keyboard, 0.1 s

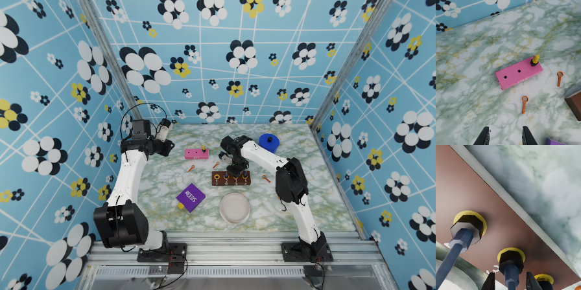R 92 818 459, 1 100 -1, 67 0 74, 27. L -224 637 513, 30 71 64, 90 0 -43, 29. Camera 884, 0 78 62, 100 1 0

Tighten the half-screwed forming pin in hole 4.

R> r13 q1
